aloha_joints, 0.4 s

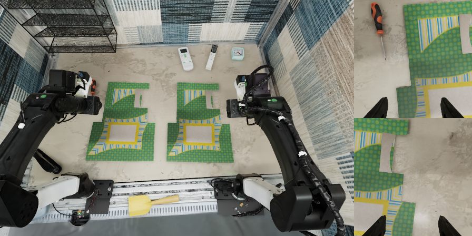R joints 4 73 59 -50 0 -2, 300 -286 141, 41 2 -91, 8 -100 1, 62. L joints -3 74 59 -48 2 2, 309 286 143, 42 -4 -90, -9 -100 0, 61. Camera -11 -49 807, 37 0 -93, 1 -100 1
[-0.046, 1.299, 1.030, -0.845, 0.030, 0.036, 0.66, 0.073, 1.273, 1.022, -0.874, 0.002, -0.027, 0.67]

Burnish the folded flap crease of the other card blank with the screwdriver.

[-0.045, 1.282, 1.025, -0.882, 0.025, 0.039, 0.66, 0.073, 1.273, 1.022, -0.874, 0.002, -0.027, 0.67]
